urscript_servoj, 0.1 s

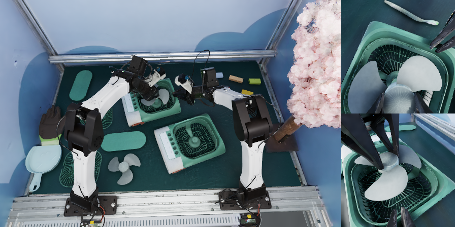R joints 14 122 82 -2 -54 -37, 463 -49 100, 23 88 -41, 97 -25 -2, 5. L joints -23 123 105 -42 15 25, 466 51 114, 33 -43 -84, -80 -60 -1, 40. Camera -106 -4 894, 50 -2 -86, -4 -100 0
servoj([0.2502, 2.1310, 1.4289, -0.0318, -0.9340, -0.6445]) # right
rq_move(243) # right
servoj([-0.4099, 2.1518, 1.8354, -0.7407, 0.2640, 0.4403]) # left
rq_move(150) # left

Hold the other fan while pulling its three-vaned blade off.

servoj([0.2522, 2.1530, 1.4043, -0.0737, -0.8903, -0.6452]) # right
rq_move(244) # right
servoj([-0.4115, 2.1253, 1.8751, -0.7187, 0.2650, 0.4482]) # left
rq_move(177) # left
